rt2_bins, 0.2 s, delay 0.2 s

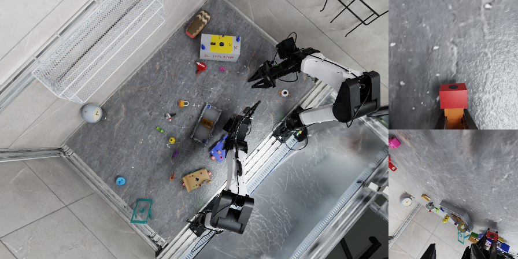R 284 -298 91, 39 69 -61, -85 1 -53, 35. L 216 -125 26, 22 -50 -84, -97 -22 -12, 15. Camera 289 91 928, 5 -5 -100, -73 -68 0

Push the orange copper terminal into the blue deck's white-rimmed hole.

0 117 153 137 145 123 150 164 128 143 127 112 96 117 255
